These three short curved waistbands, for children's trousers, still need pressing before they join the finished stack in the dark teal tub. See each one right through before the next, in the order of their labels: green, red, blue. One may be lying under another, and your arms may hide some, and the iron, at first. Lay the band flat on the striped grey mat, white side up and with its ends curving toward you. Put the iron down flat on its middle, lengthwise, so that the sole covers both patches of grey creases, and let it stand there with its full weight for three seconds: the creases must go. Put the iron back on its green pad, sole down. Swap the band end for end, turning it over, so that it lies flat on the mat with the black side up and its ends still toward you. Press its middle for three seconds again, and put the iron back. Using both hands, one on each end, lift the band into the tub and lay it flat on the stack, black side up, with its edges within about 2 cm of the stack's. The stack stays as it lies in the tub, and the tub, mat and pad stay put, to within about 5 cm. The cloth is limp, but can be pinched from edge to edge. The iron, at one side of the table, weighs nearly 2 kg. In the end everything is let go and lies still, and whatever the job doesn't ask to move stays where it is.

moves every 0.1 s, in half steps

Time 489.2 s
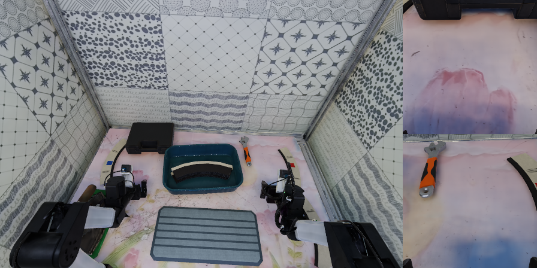C546 R587690358505545589600502493093 L435699363502552585600499499093

R511498493492496500485 L499470496492500500485
R523498486482492497485 L501442490485500500485
R521494488484492497492 L500432494487500500492
R522484490482488497500 L500422494485500502500
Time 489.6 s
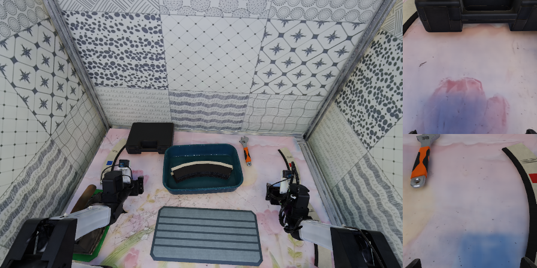C546 R590691356505551586600501493079 L435691363502554584600499499079

R518488489478484495500 L500440479473502500500
R526490483472482495500 L499438468464502501500
R517490486478484497500 L500448473473502500500
R517496480474482496500 L489452461470500501500
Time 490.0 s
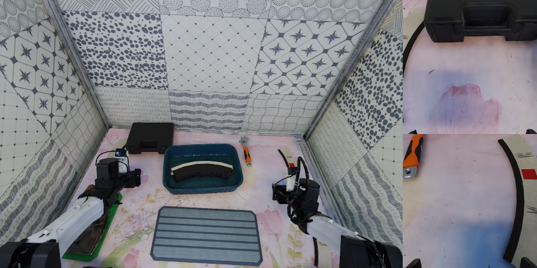C546 R595689354502560580600498499079 L434678363502561579600499499079

R519498472470478497500 L479462445464502501500
R525494474471480497500 L481456448466502500500
R530486472468478496500 L470446442473502500500
R530488465461474496500 L467454433471504499500
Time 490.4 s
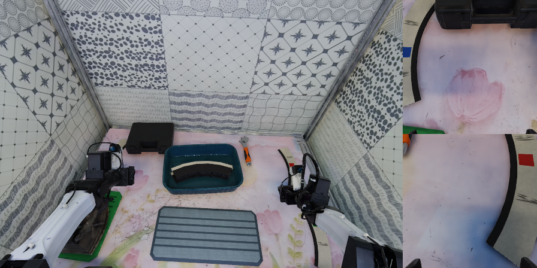C546 R602688352499571570600496505079 L430671357500572570600499500079

R536490459455472496500 L459460422469506499500
R538498453451470497500 L460458420469508499500
R532512445446470498500 L464456420471510499500
R530514438444468499500 L467456418471510499500
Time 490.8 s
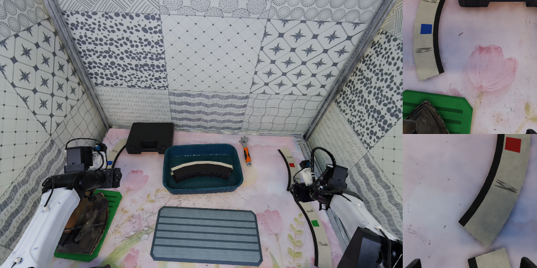C546 R611685349497584554599494516079 L421664348499580560600500502079

R530510438443470501500 L467456416471510497500
R534504437444470499500 L466456416471510497500
R535504435444472499500 L466466414470512497500
R536504432442472499500 L467476412468512496500
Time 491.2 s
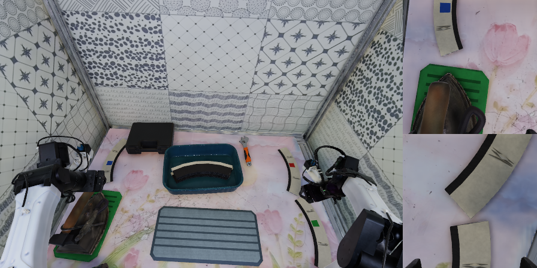C546 R619684344494594533596496529079 L412657338498587550600501502079

R520504441456478501500 L469496413466514494500
R504504453470486501500 L469508411466514494500
R492506460480490504500 L473516418471514493500
R492502472486494504500 L480516429476514495500
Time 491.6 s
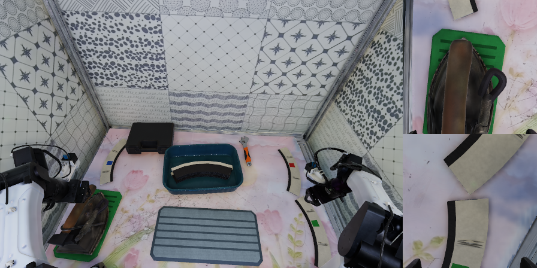C546 R622685340493598520594500535079 L403658326499593536600500502079

R493500481491496503500 L486512443481512494500
R496500486493498502500 L497504463489512495500
R499498491 L499504470489510495500
R499498496 L500502475491508495500
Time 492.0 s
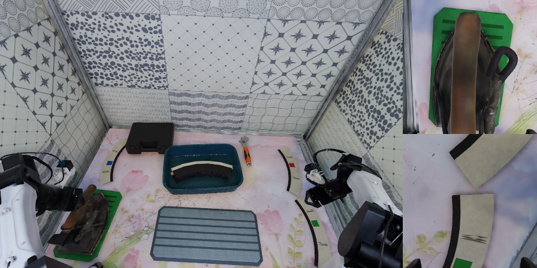C546 R621685338492598517593501537079 L401660320500595530600500499079

L498502474491506495500
L497502476493504496500
L497500476493504496500
L497500476493504496500
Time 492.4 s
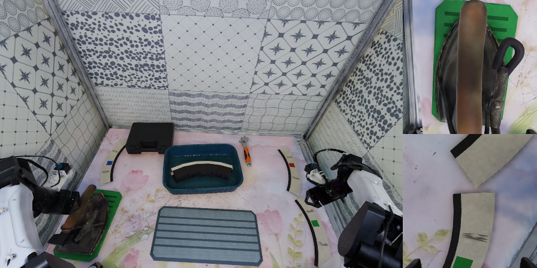C546 R621685338492598517593501537079 L398661318501596528600500498079

L497502476493504496500
L498502479493504496500
L502500482495504496500
L507498485495504496500
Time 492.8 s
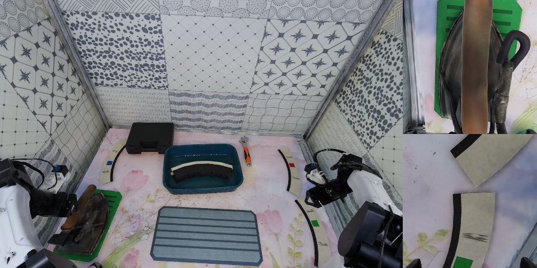C546 R621685338492598517593502537079 L397662316501596526600500497079

L508498488495502496500
L508498488495502496500
L507498490495502496500
L507498490495502496500
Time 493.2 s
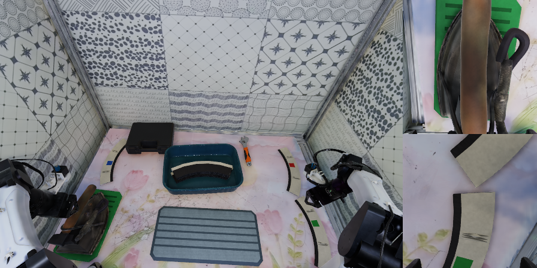C546 R621685338492598517593502537079 L397662316502597525600499496079

L507496492
L504494495
L501494498
hold
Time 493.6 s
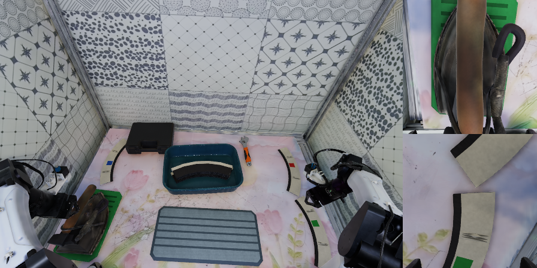C546 R621685338492598517593502537079 L398661315503597524600498496079

hold
hold
R501518504 L499514496
R499534510500504500500 L499530491502502501500
R497556516 L498550485
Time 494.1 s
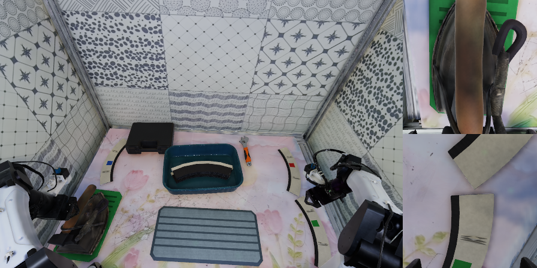C546 R621687339492598516593502536079 L398664313504597522600497496079

R495574517499508502500 L499562483502506501500
R496558513500506500500 L498542493506506502500
R495552517503506499500 L496538501507506504500
R493544521505504497500 L496536505509506505500
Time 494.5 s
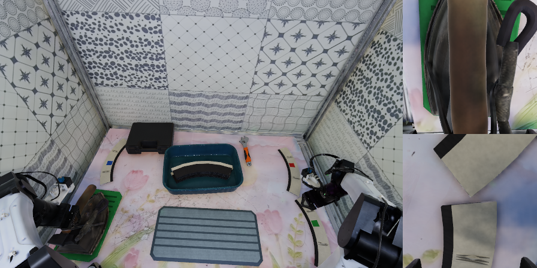C546 R622696340492598516594503533079 L398672310505598521600496494079

R492548518 L499540504510504503500
R490540512 L501528504508502502500
R491534508 L500522508510502503500
R491528508 L501520511510502503500
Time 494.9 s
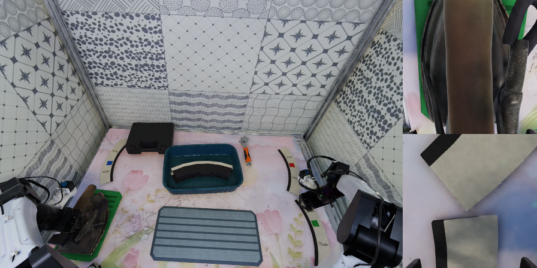C546 R622700341492598516595502532079 L398676310505598521600496494079

R492530506 L504522508508502502500
R489532503 L504520508506502500500
R489530501 L504518508506502500500
R489528501 L504518508506502500500
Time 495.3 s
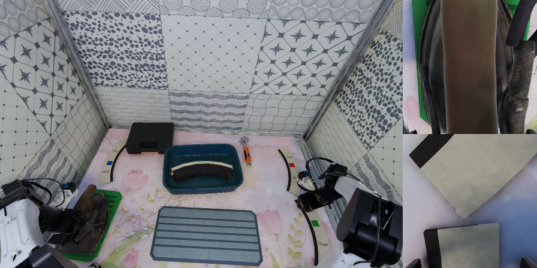C546 R622704342492598517595502532079 L398679310504598521600497493079

R489528501 L505522506506500500500
R489524501 L505518506
R487520500 L505512506506500500500
R486520498 L504506508506500500500
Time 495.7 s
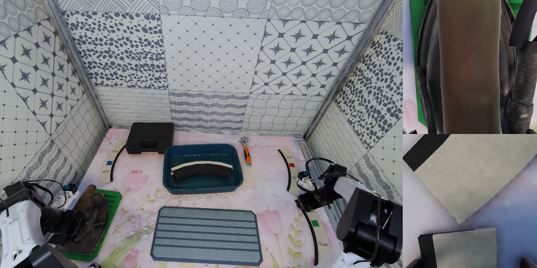C546 R622705342493598518595501532079 L397681310504598522600497493079

R487520496 L505506506
R485520495 L507506504
R485520495 L507506504
R487520496 L507504504
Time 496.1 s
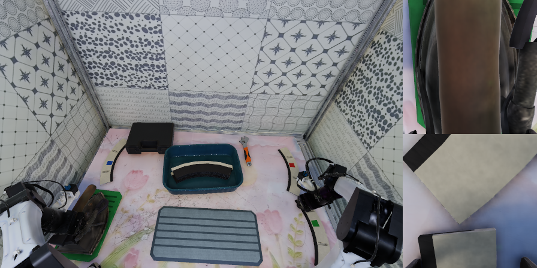C546 R622705342493598518595501532079 L398682310504597522600497493079

R487520496 L505500506
R487520496 L503498505
R487520496
R485520495
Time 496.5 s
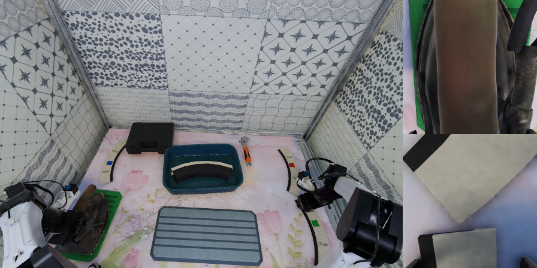C546 R622705342493598518595501532079 L398681311504597524600497493079

R487520496
R485520495
R485520495
R485510495497500503492
R487502496497500503492
R487502496497500503484
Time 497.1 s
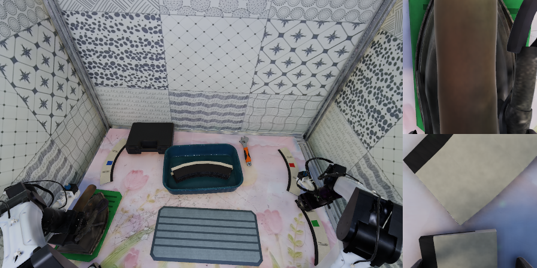C546 R622705343493598518595501531072 L398681311504597524600497493079

R487502494497500501484
R487502494497500501484
R487502494497500501484
R488470490497500501484
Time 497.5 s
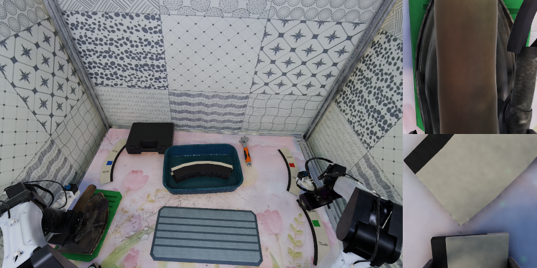C546 R622705343493598518595501531056 L398681311504597524600497493079

R488436486497500501484
R489390482502488501492
R491348481509478499492
R494326479514468496492
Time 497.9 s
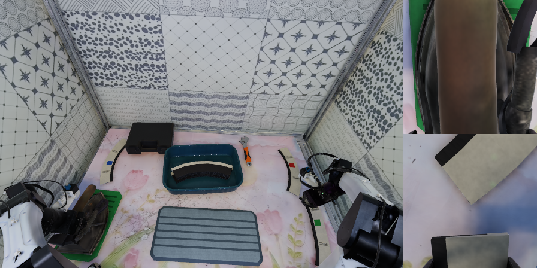C546 R621692341493598518593501536055 L398681311504597524600497493079

R489326474513464498490
R484336464513460500490
R479342460512458502490
R476342457517458499490
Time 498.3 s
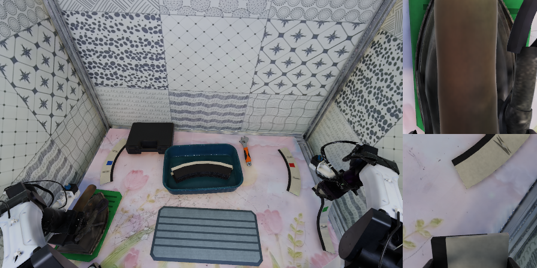C546 R623671340493597523587495548055 L398681311504597524600497493079

R473338458523456495490
R471336458528456492490
R469334459530456491490
R470384468521466494490
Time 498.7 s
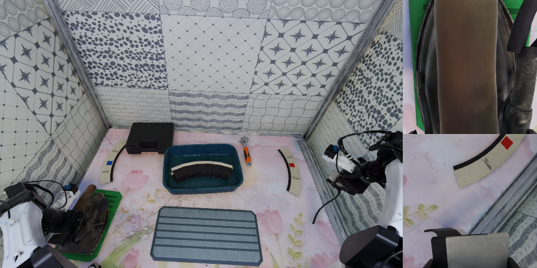C546 R624644336494593536575481563055 L398681311504597524600497493079

R469434473513476500490
R467478477503484505490
R476486484503490505490
R482484490505494504490
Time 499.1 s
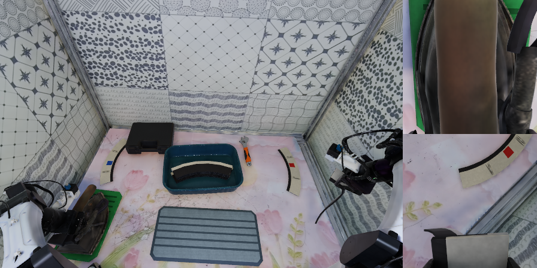C546 R622640333492593536571481568055 L398681311504597524600497493079

R485484493506496502490
R489484495506498502490
R491484495506498500490
R495488496
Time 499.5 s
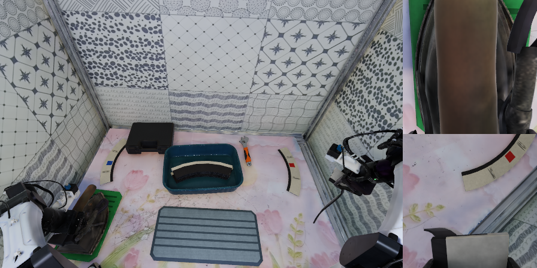C546 R620639333490592537570480569055 L398681311504597524600497493079

R498492499
hold
hold
hold
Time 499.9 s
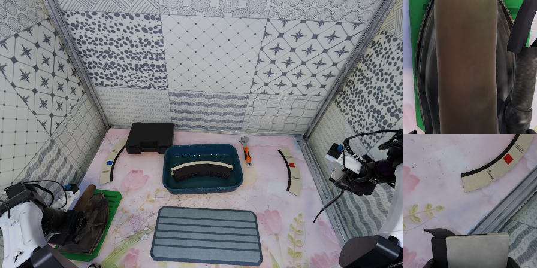C546 R620638332490592538570479569055 L398681311504597524600497493079

R501502503
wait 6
R483502495500494500490
R465502485503486499490
R439502473503476499490
